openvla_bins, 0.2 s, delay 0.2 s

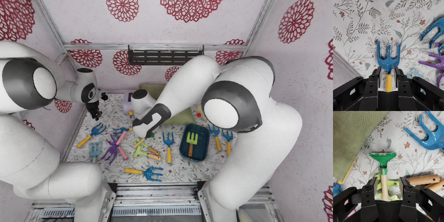R -127 127 878, -3 62 79, 71 57 -41, 40. L -456 39 913, -18 73 66, 82 48 -31, 23. Camera 868, 1 -63 -78

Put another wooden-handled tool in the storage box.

128 131 132 128 128 127 120 128 128 128 128 128 128 67
